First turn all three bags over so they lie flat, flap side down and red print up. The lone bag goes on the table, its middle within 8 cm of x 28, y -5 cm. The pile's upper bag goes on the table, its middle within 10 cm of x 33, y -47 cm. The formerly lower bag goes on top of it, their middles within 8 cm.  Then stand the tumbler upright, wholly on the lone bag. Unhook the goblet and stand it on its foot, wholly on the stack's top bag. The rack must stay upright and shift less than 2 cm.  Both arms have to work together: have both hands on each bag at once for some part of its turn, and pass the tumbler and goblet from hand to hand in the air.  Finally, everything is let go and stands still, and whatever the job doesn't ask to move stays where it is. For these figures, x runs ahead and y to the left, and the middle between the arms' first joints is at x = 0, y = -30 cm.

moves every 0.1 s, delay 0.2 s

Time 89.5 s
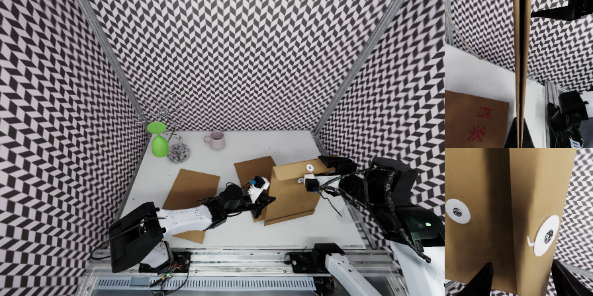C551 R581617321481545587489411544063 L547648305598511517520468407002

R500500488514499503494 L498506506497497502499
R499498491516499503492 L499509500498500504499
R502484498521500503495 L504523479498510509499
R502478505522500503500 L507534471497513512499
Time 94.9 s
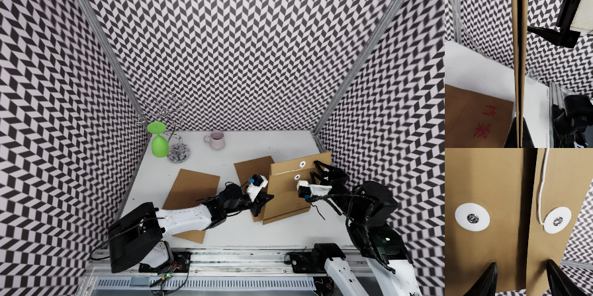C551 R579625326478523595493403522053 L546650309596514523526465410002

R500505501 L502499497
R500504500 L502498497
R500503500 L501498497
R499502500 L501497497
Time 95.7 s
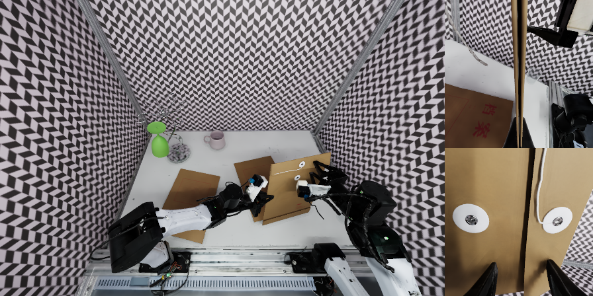C551 R579626326479524595493403523053 L546650308596514522526465410002

R504498493499500501500 L501498498
R509495487 L501498498
R519502482496508509500 L486490511503501500499
R526508479494516517500 L471482525504501500499
R529516478492522525508 L457475537505499500499
R532525479490526530508 L449471546505495501499
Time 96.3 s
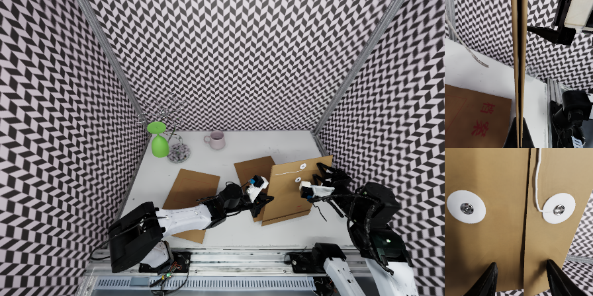C551 R585628322486526595505404527054 L542648310598514516519469407002

R536529480491530533532 L454480543509494507499
R537529481492532534528 L461489537512494512499
R537527480495533534521 L473500530523494517499
R537526480497533534507 L480509526532494521499
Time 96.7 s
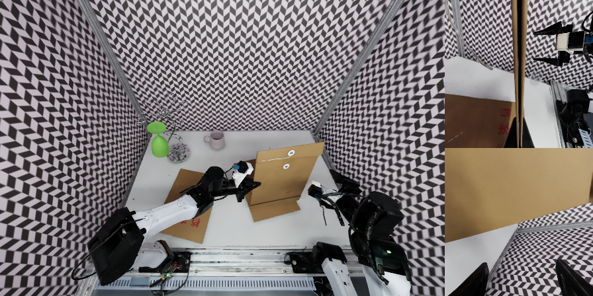C551 R594636318502534594537412531087 L531639320598511516518481403002

R536526480500534533500 L489519527539494521499
R534525481502534532500 L493524531544494521499
R532524481504534531500 L496531537547494519499
R533523481506535531500 L498537542548493519499
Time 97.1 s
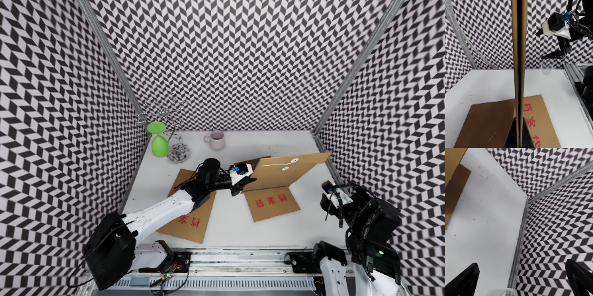C551 R607647313523543587571431515093 L529639322597517516512522403002

R535522481507536530500 L498541544550493518499
R534521482509536528500 L497542543551493517499
R532520483510536527500 L496548542552494517500
R533521484511536525500 L495556541551494517499
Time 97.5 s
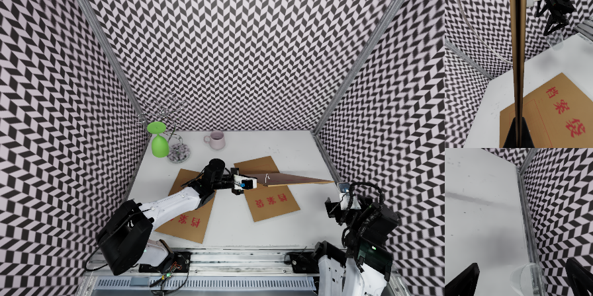C551 R618656307540551576588456483093 L532649327596521518499568426002

R534518486512536523500 L494562540551494518499
R534515487513535520500 L493564540552494517499
R533511488514534517500 L491543534537491512499
R533509489514534515500 L488523529523489508499
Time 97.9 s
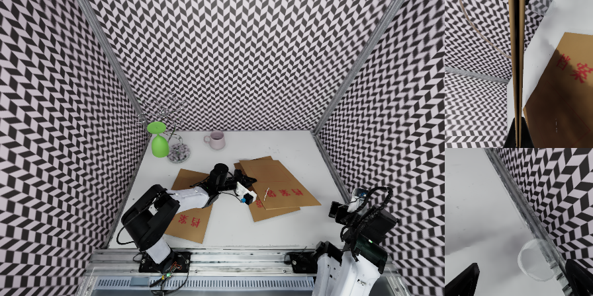C551 R626667302549560563585483450093 L535667333595523521484594470002

R525500493512524508500 L487504525511487503499
R517493497509515502500 L487501524504487502499
R511487499507508497500 L486506523499486502499
R508486500506505496500 L486509522496486503499
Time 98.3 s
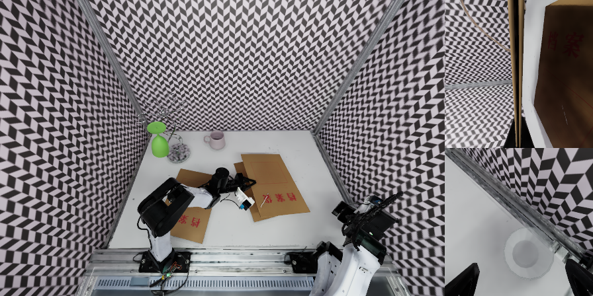C551 R632672299555565553570499429093 L535671334595520524481598494002

R507488500505503496500 L487509520495487503499
R506488501504502495500 L490509515495489502499
R505490500503501496500 L493509509495492502499
R503493500502500497500 L495507505496494502499
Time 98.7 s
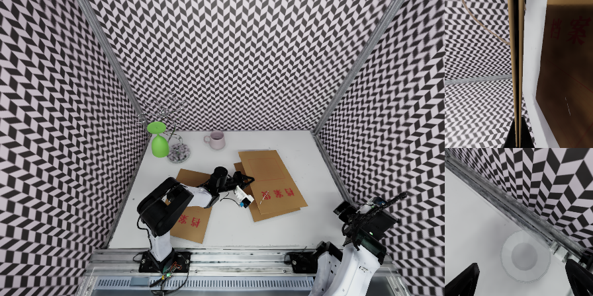C551 R633671299557562553568500426093 L533671339593521531481598492002

R502496500 L497505503498497501499
R500498501 L499503501
R499499501
hold
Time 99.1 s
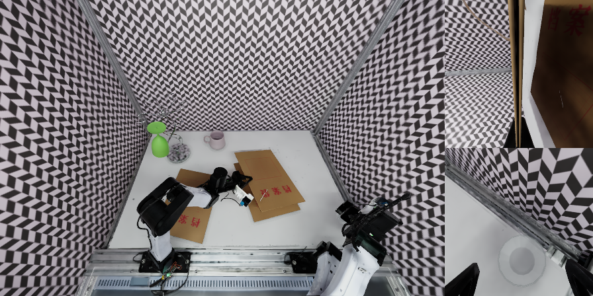C551 R635669299560560553567500425093 L532673340591523535480597488002

hold
hold
hold
hold
